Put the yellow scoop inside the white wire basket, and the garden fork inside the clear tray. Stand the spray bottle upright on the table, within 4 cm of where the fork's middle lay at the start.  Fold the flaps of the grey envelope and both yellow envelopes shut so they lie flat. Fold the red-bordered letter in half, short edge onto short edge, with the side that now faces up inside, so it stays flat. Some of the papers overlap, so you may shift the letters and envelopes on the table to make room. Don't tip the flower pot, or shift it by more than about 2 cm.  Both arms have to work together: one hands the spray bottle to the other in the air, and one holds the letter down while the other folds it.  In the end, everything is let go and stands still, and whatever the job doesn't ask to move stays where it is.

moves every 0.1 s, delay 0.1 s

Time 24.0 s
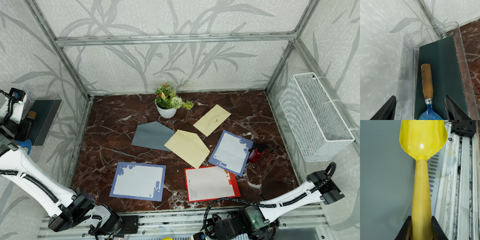C556 R516726262430569483476500597025 L369635342466556575586552500062

R496467529505508503490 L533503506505501489500
R495468532505508503490 L534504505505500488500
R494469532505508503490 L532505504504499488500
R494467533506508504490 L532502504504499488500
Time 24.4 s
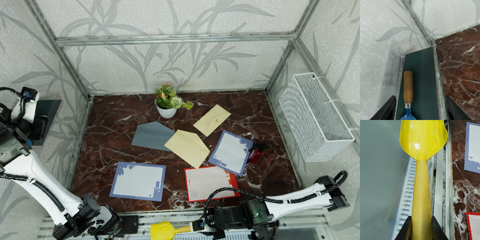C556 R515719273428569494488495599025 L382635343474555579590543500062

R494466531506508504490 L531502504504498488500
R495466530506507504490 L528505504503498488500
R496465532506508504490 L527508507502499489500
R498465533507508504490 L527508511501499490500
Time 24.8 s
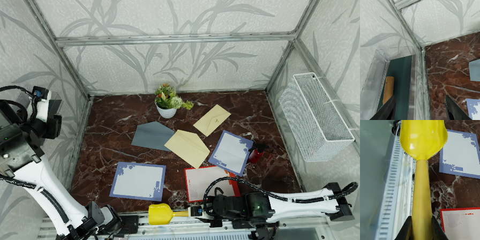C556 R513711284426567506498490599025 L393635344481554582594533500062

R499467531506508503490 L525509513500500492500
R501466531506508503490 L521512518498502495500
R503466533507509503490 L517516522497504497500
R505467531507508503490 L515517524496505499500
